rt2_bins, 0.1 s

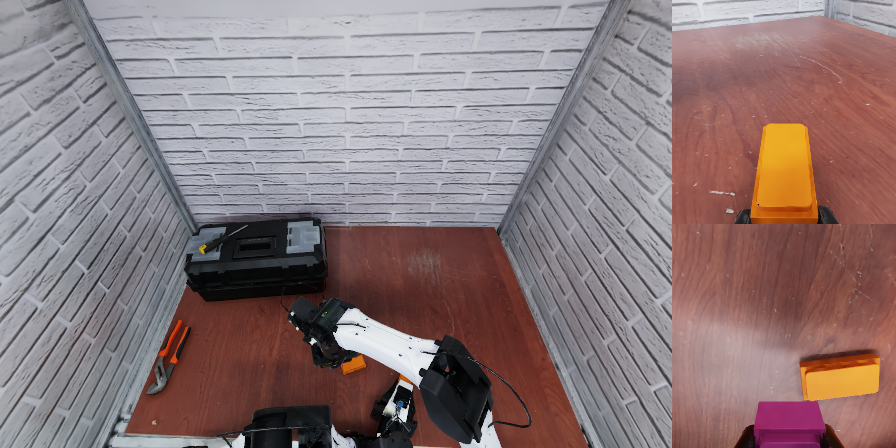R 253 22 80, 12 -1 -99, 22 -97 4, 30. L 197 -150 32, 89 -40 -20, -41 -91 -2, 30. Camera -53 -12 891, 69 4 -72, 3 -100 -3

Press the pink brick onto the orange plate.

0 127 118 129 128 128 120 255 128 128 128 128 128 128 255
